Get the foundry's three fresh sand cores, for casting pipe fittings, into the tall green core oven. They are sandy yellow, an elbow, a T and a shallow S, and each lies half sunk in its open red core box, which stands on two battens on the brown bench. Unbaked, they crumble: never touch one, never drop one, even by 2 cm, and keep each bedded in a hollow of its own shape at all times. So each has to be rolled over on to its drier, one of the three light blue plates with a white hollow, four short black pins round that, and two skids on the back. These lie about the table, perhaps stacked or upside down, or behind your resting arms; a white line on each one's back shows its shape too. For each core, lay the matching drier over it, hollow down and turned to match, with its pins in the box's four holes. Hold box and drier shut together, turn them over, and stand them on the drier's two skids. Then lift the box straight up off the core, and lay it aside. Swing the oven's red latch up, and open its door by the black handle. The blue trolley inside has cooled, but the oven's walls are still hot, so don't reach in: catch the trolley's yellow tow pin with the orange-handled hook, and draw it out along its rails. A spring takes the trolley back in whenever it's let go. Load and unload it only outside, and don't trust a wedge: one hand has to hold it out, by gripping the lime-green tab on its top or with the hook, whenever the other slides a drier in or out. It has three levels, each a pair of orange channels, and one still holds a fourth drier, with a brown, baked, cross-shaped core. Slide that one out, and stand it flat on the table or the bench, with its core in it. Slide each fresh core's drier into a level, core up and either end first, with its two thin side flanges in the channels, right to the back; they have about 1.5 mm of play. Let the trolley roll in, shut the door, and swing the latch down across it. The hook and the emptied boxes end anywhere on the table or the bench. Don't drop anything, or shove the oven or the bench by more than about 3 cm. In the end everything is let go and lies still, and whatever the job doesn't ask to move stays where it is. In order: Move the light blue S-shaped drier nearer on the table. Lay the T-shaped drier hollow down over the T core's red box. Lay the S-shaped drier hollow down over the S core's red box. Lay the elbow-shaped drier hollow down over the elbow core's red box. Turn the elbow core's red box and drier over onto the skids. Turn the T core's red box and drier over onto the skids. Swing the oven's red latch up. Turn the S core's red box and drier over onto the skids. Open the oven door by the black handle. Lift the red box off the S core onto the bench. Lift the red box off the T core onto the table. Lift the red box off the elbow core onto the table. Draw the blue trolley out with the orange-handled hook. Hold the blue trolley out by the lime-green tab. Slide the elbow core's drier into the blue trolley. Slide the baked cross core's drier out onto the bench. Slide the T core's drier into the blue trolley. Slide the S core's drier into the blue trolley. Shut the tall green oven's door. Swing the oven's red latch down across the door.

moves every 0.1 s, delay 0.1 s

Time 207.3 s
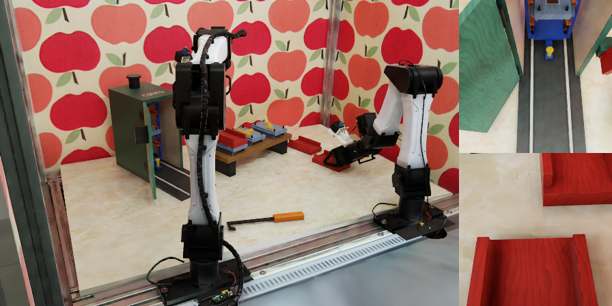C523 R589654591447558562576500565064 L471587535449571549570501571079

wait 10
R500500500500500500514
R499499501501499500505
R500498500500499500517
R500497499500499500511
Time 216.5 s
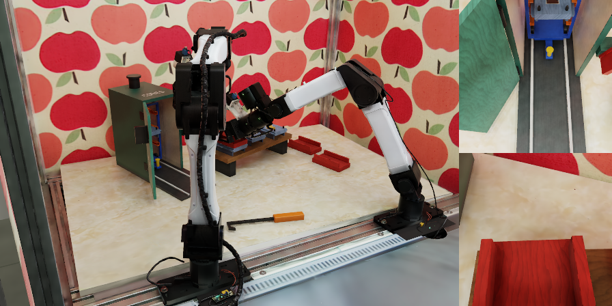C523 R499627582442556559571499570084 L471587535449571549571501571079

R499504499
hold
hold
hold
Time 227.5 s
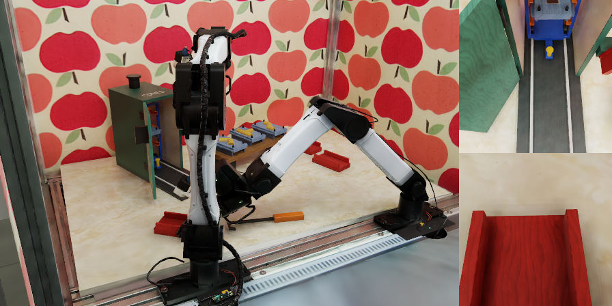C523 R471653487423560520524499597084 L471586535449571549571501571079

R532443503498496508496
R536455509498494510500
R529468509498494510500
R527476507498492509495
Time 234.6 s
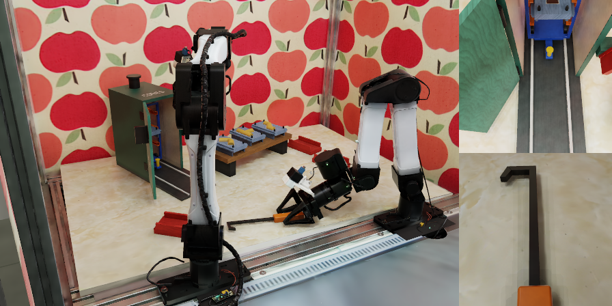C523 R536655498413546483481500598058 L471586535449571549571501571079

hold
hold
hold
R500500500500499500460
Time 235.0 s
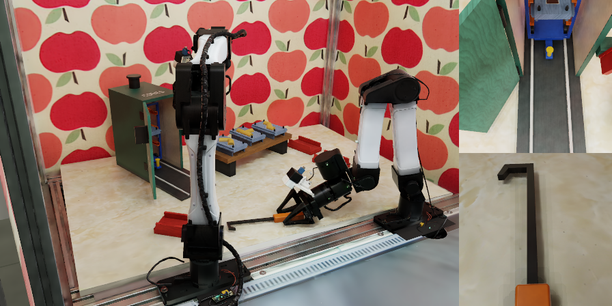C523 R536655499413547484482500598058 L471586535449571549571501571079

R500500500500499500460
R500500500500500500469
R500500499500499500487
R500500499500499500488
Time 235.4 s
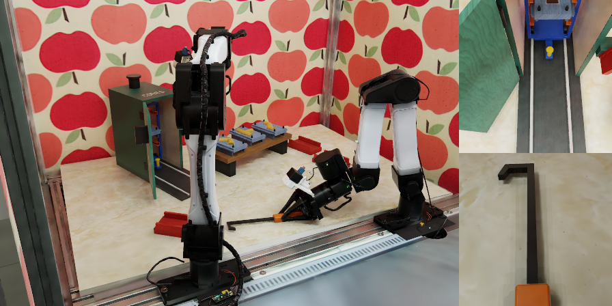C523 R536655499413547484482500598020 L471586535449571549571501571079

R500500500500500500488
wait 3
R501501500
R501503499499499499490
R502501499499499496490
R504500499499499494490
R506490498499499492490
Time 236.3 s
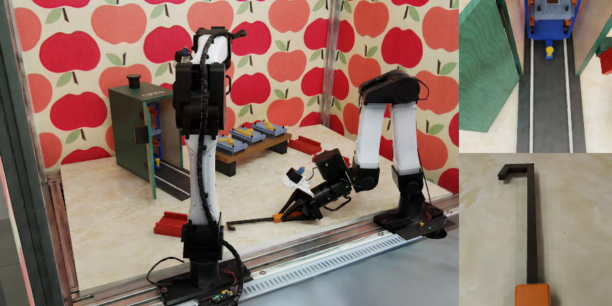C523 R536655499413547484482500598020 L471586535449571549571501571079

R508481497499499492490
R502460499500501497490
R498449502500502501490
R488459511501508502490
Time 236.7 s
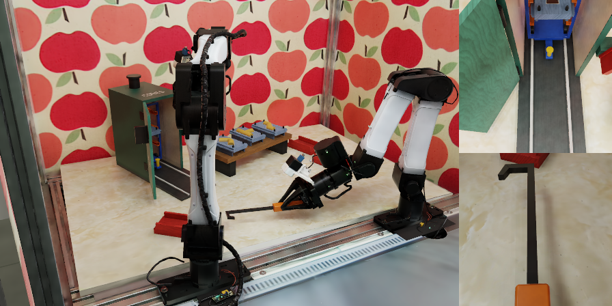C523 R535644499413546484482500598020 L471586535449571549571501571079

R480473519501514502490
R473492527500521499490
R469497530500524500490
R474495527500521502490
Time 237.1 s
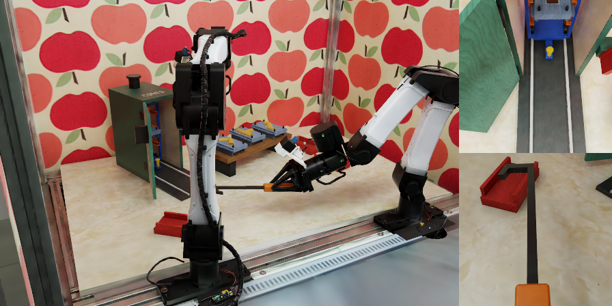C523 R528634503410543494493498600020 L471586535449571549571501571079

R471492529499523503490
R468489532499526504490
R472488526499521505490
R473492528500523503490
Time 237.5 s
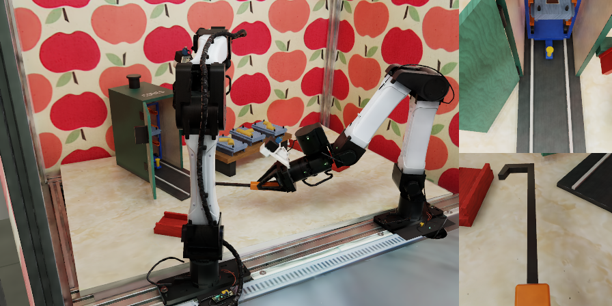C523 R519636510412545512512498599020 L471586535449571549571501571079

R474498531500526500490
R478497525500521500490
R478499527500523500490
R479501530500525499490
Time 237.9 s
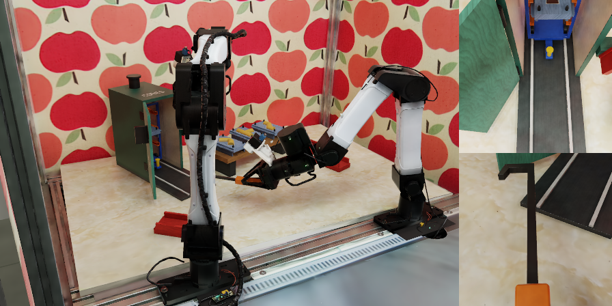C523 R510636517415545528531498595020 L471586535449571549571501571079

R482501525500521499490
R481500526500522499490
R480500528500525499490
R482500523500521499490
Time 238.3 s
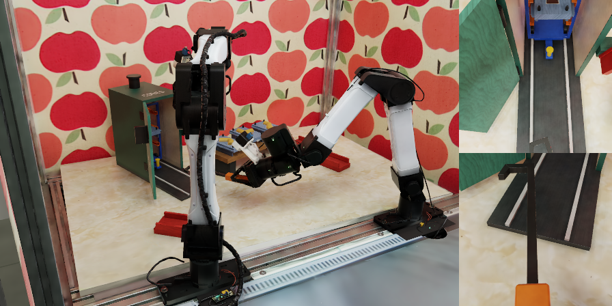C523 R502637524422545543548499588020 L471586535449571549571501571079

R485502524500520499490
R489506526500521498490
R492504522500517498490
R491507520500514498490
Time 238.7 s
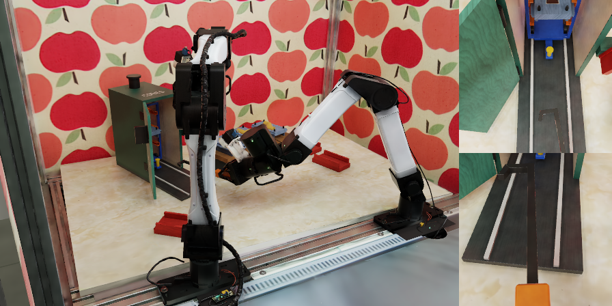C523 R495637530429546554561500580020 L471586535449571549571501571079

R494508519500511498490
R492507518500510499490
R494507518501509499490
R496505517501507499490
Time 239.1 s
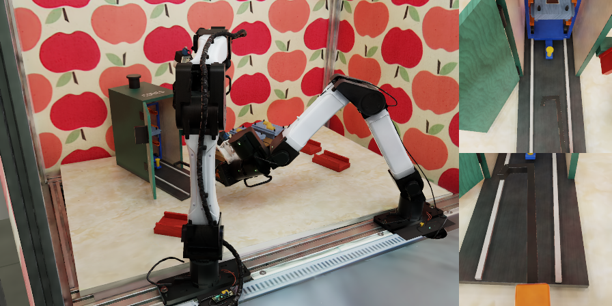C523 R489640533434547559567501574020 L471586535449571549571501571079

R495502515501506500490
R496501514501506500490
R498500511501505500490
R499501510501505500490
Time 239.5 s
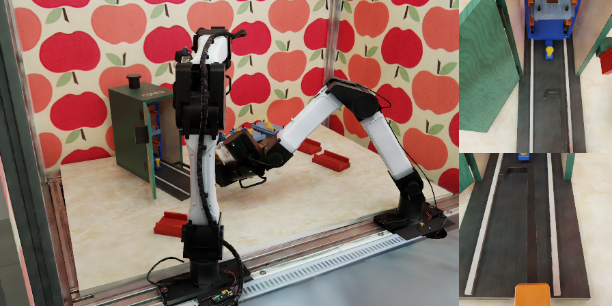C523 R487642536436547561569501572020 L471586535449571549571501571079

R499502511501504499490
R498502512502504499490
R499502512502504499490
R501500509502504499490
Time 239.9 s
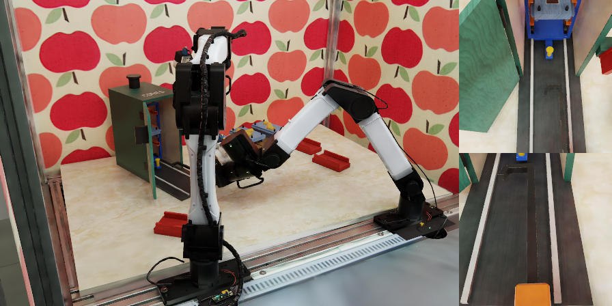C523 R485643538436547561570501572020 L471586535449571549571501571079

R501498507502503500490
R501497506502503500490
R501496506502503500490
R501496506502503500490
R501496506502503500490
R502497506502503500490
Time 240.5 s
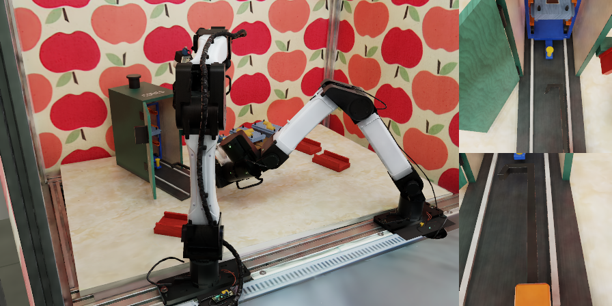C523 R485644538437547562570501571020 L471586535449571549571501571079

R503499505
R502500504
R501501502
R501501500
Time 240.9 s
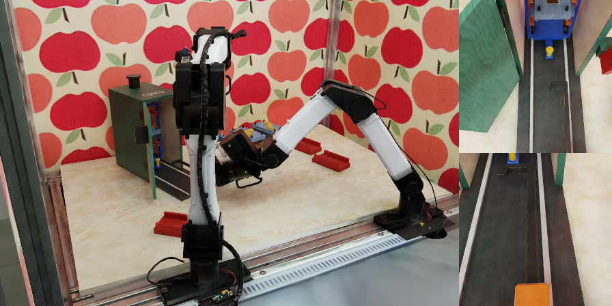C523 R486643540438546564572500570020 L471586535449571549571501571079

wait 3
R496504504
R491508509499499500490
R488512513
R488514515
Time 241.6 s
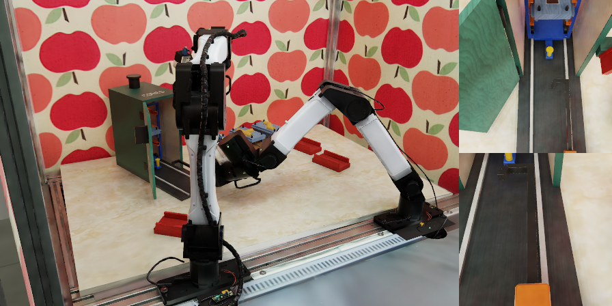C523 R485644542439546565573499569020 L471586535449571549571501571079

R490509508499497500490
R489505506499496501490
R488501506499496502490
R489499504499496503490
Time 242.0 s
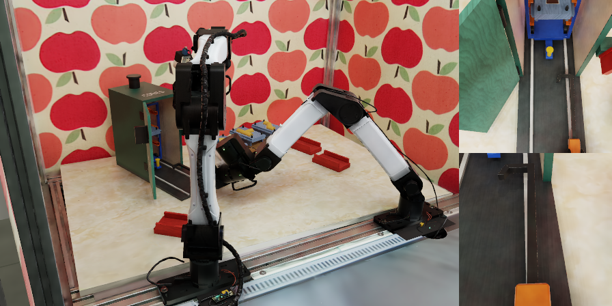C523 R483649547441548565573498568020 L471586535449571549571501571079

R491500505499496502490
R491499504499496502490
R490498504499496503490
R490498504499497503490
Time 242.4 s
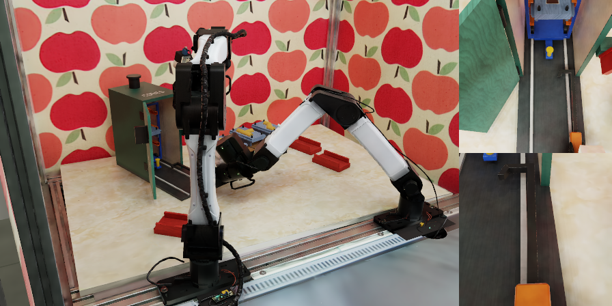C523 R482649550441548565573498568020 L471586535449571549571501571079

R491498505499497503490
R491498505499497502490
R492498503499497502490
R492498500499497502490
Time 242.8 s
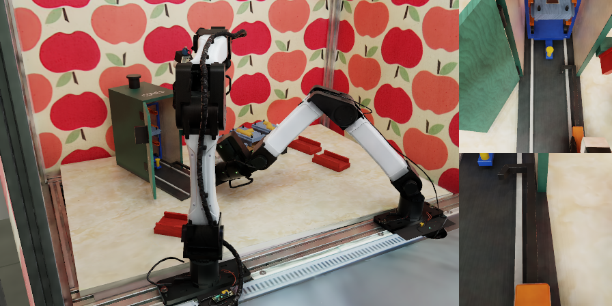C523 R481649552441547565573498568020 L471586535449571549571501571079

R494499498499497502490
R494500496499497502490
R495500496499497502490
R495500496499497502490
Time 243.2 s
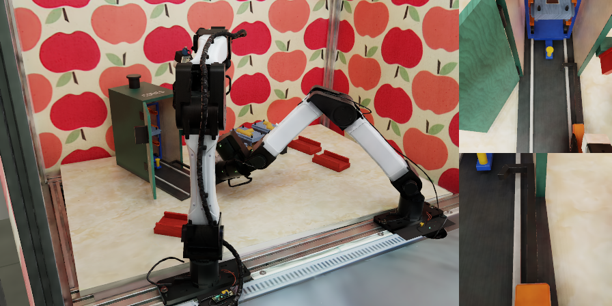C523 R481649553441547565573498568020 L471586535449571549571501571079

R495499497499497502490
R496498497
R498499499
R499499500
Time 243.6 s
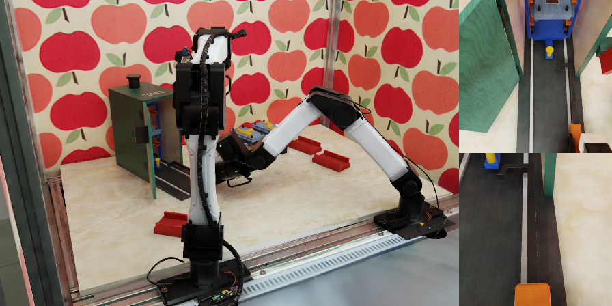C523 R480649552439547563572500570020 L471586535449571549571501571079

hold
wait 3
R499501503
R498502505501501499490
R497501506
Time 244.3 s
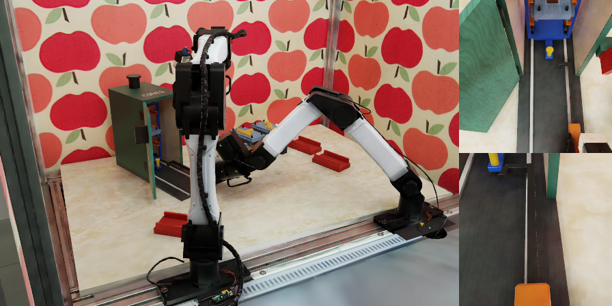C523 R479649552438547563571500570020 L471586535449571549571501571079

R495500506
R495499507
R495499506
R496500506
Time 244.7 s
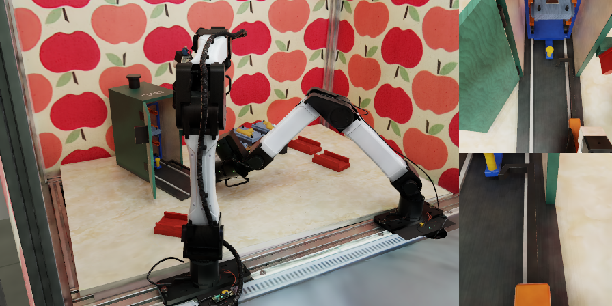C523 R478649554438546564572500570020 L471586535449571549571501571079

R495502506
R496502504
R496503505
R497504505499500497490
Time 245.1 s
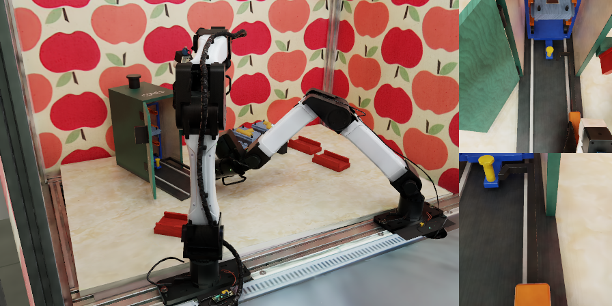C523 R476649556438545564572501569020 L471586535449571549571501571079

R497504504499500497490
R497504505500500497490
R496504505500500496490
R496504504500500497490
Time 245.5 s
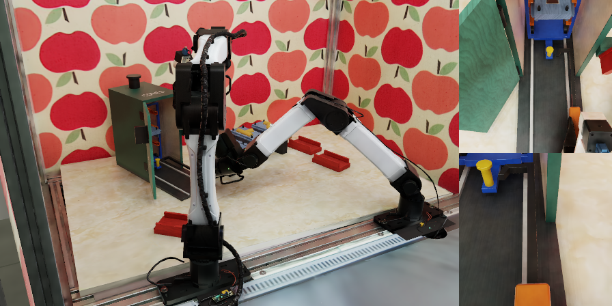C523 R474649558438545564572501569020 L471586535449571549571501571079

R497504505499500497490
R497504505499500497490
R497504504499500497490
R496503505499500497490
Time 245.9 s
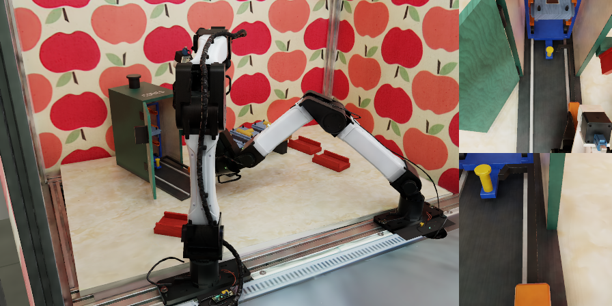C523 R472649560438544565572500569020 L471586535449571549571501571079

R496503504
R496502504
R499503503
R501504501
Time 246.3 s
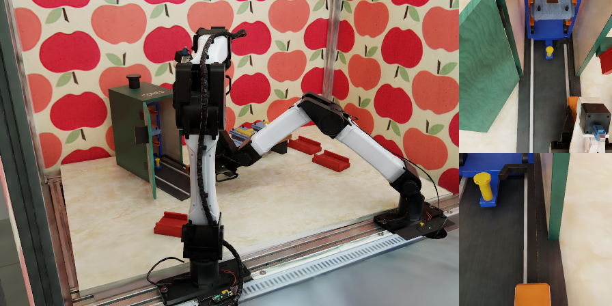C523 R470648561438545565572501569020 L471586535449571549571501571079

R502505500
R502504500
R501504500
R501503500
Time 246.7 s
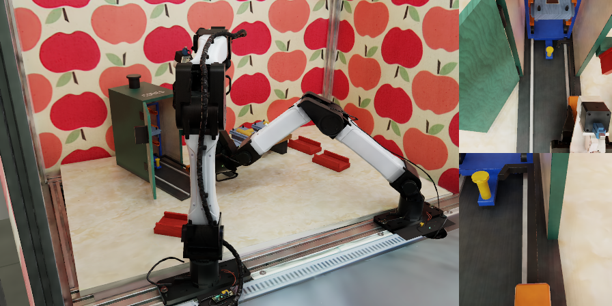C523 R470649562438546564572500569020 L471586535449571549571501571079

hold
hold
hold
hold
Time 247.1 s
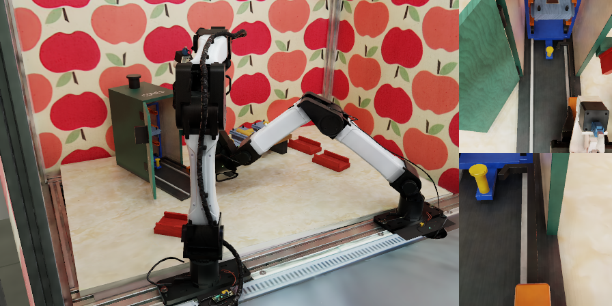C523 R471650562439547564572499569020 L471586535449571549571501571079

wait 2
R495498494501501501490
R491498488
R487497484501502502490
R487499482
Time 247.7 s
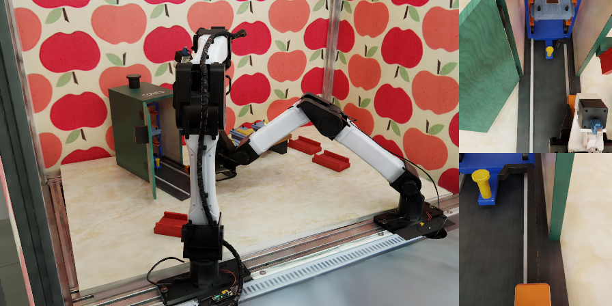C523 R469649562439546564572499569020 L471586535449571549571501571079

R490487480501502504490
R495475482501502507490
R503477486501503507490
R508477489501503507490
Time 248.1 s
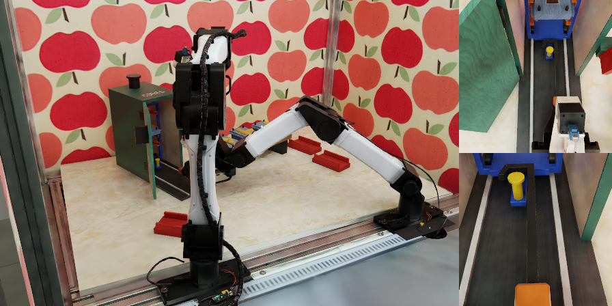C523 R465648556437545564571500570020 L471586535449571549571501571079

R514477487501503507490
R515471485501503508490
R518466479501503510490
R523467474501504509490
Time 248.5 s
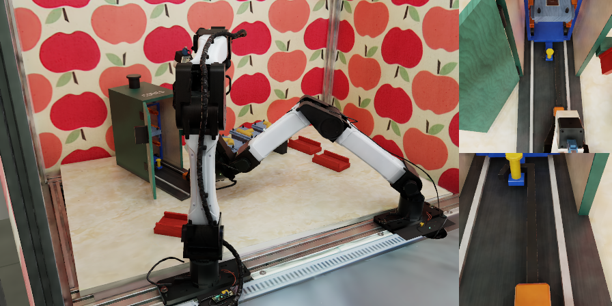C523 R469651553438546564571498570020 L471586535449571549571501571079

R526469471501504509490
R528470469501504509490
R528471469501504509490
R529472469501504508490
